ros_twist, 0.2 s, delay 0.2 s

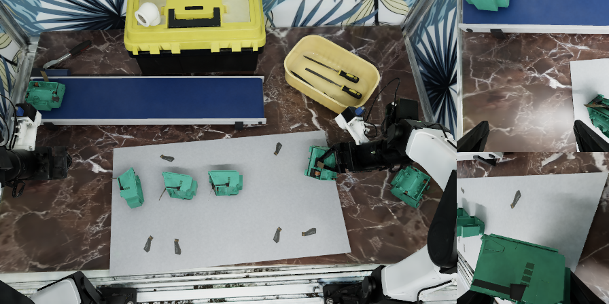R 305 -243 69, 14 63 -76, 24 -77 -59, 69. L 289 395 144, 42 -1 -91, 0 -100 1, 93. Camera -4 6 871, 39 -1 -92, -2 -100 0

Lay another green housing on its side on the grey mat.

right_twist: {linear: {x: -0.017, y: 0.068, z: 0.002}, angular: {x: 0.12, y: -0.50, z: 0.43}}
right_gripper: {position: 0.057}
left_twist: {linear: {x: 0.000, y: 0.000, z: 0.000}, angular: {x: 0.00, y: 0.00, z: 0.00}}
left_gripper: {position: 0.093}
